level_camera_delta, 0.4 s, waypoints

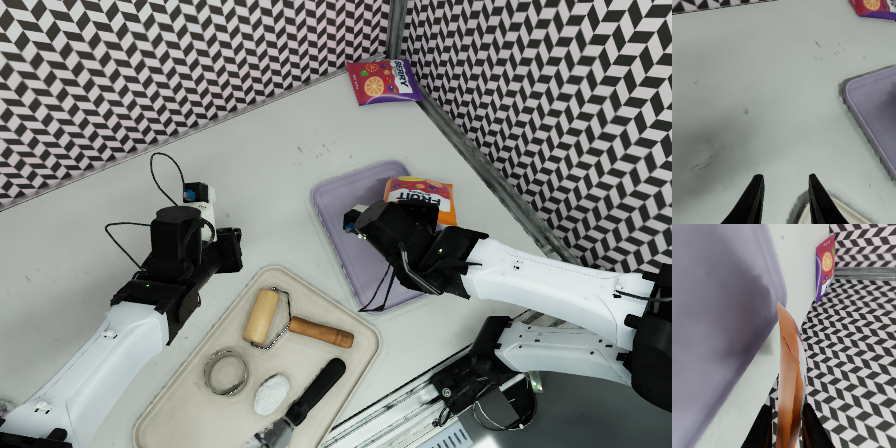R 134 677 394, 14 54 83, 5 -84 54, 21. L -193 694 350, 16 66 74, 98 -21 -2, 32. Camera 804, 0 88 47, 100 1 0

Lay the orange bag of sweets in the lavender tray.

R472501483499462504496 L500500500499500500501
